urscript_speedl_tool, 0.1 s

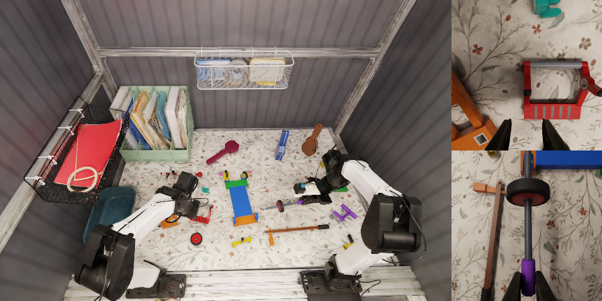R 306 784 376, -49 87 -10, -18 1 98, 13. L -147 835 358, 6 97 25, 97 0 -24, 31. Camera 894, 0 78 63, 100 0 0

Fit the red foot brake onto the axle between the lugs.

speedl(in_tool([0.000, 0.000, 0.000, 0.00, 0.00, 0.00]), a=5) # right
rq_move(255) # right
speedl(in_tool([0.007, 0.002, 0.070, -0.02, 0.04, 0.05]), a=5) # left
rq_move(168) # left
